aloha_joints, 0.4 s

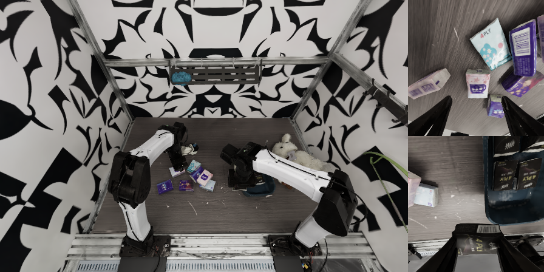R joints 46 99 81 -74 1 47, 214 -91 118, -3 -5 -100, -3 -100 5, 53. L joints -17 111 87 -65 0 47, 350 199 78, 1 0 -100, -89 -45 0, 80. Camera -54 65 801, 63 0 -78, 0 -100 0
[-0.299, 1.936, 1.514, -1.131, 0.005, 0.824, 0.92, 0.803, 1.733, 1.405, -1.289, 0.015, 0.825, 0.61]

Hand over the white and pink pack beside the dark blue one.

[-0.299, 1.936, 1.513, -1.131, 0.005, 0.824, 0.94, 0.653, 1.581, 1.282, -1.268, 0.000, 0.618, 0.48]
